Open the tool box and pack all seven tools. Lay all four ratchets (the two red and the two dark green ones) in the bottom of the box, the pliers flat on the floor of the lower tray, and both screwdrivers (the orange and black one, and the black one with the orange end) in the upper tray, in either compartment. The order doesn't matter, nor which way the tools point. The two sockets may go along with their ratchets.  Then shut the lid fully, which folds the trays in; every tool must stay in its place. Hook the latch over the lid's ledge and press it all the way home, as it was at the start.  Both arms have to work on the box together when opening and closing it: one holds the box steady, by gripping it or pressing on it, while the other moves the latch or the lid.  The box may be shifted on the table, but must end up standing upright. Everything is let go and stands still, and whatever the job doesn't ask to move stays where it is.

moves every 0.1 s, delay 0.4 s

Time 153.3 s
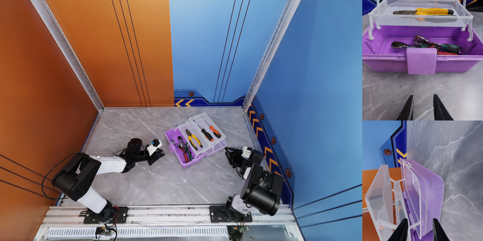C550 R567703364455538581516592465033 L475704360579547539546496412026

R494506517 L513491511495500516526
R495504518 L514492511494500519505
R498499519502503497500 L511500507491499522500
R500497521502503497500 L507509505488499524500
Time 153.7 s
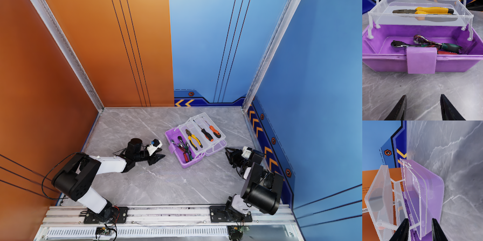C550 R567704365454538580514592465027 L475704361577551538546495412065

R502495518503503497500 L505517503488498522500
R505493514503503497500 L503519501490498519500
R505494510502503497500 L501516498493498515500
R505495508502503497500 L501512500496499510500
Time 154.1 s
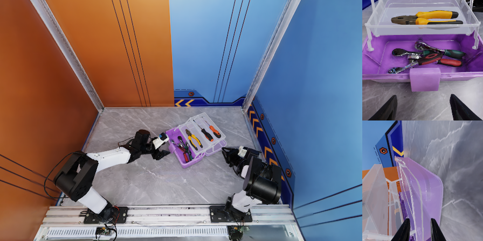C550 R563707368452539579513592463027 L482699366570563534545499411070

R504495508502502497500 L503507503499499506500
R504495508502502497500 L505505505500499504500
R503495507502502497500 L507504505501499503500
R503495507502502497500 L509502506
